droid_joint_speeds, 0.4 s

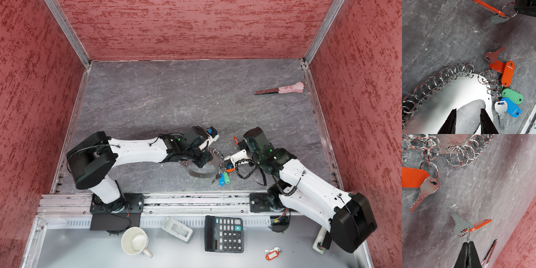R joints 36 47 23 -27 7 -88, 205 -185 84, 58 25 -78, 65 44 62, 1. L joints -61 93 50 -11 6 -18, 174 -47 67, 19 -55 -81, -74 -63 25, 24. Camera -189 -20 968, 46 0 -89, -1 -100 -1

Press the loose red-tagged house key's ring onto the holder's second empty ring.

[0.00, 0.00, 0.00, 0.00, 0.00, 0.00, 1.00, 0.00, 0.00, 0.01, 0.00, 0.00, 0.00, 0.74]
